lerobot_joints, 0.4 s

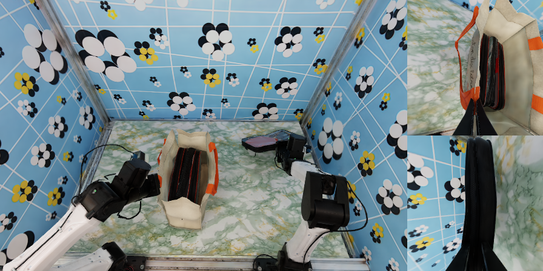R joints -8 105 59 13 -7 80, 499 -364 108, 84 -2 -55, -55 -9 -83, 15. L joints -38 57 62 -55 -9 -45, 227 158 242, 58 -28 -76, 4 -93 37, 3. Camera -101 -17 914, 63 1 -78, 2 -100 -1
{"right_j1.pos": -8.4, "right_j2.pos": 104.6, "right_j3.pos": 58.5, "right_j4.pos": 12.9, "right_j5.pos": -6.6, "right_j6.pos": 80.0, "right_grip.pos": 16, "left_j1.pos": -38.3, "left_j2.pos": 56.7, "left_j3.pos": 62.1, "left_j4.pos": -55.2, "left_j5.pos": -8.5, "left_j6.pos": -44.6, "left_grip.pos": 4}

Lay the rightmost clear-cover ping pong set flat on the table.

{"right_j1.pos": -6.3, "right_j2.pos": 115.5, "right_j3.pos": 65.8, "right_j4.pos": 31.3, "right_j5.pos": 4.7, "right_j6.pos": 83.6, "right_grip.pos": 0, "left_j1.pos": -38.3, "left_j2.pos": 56.7, "left_j3.pos": 62.1, "left_j4.pos": -55.2, "left_j5.pos": -8.5, "left_j6.pos": -44.6, "left_grip.pos": 0}
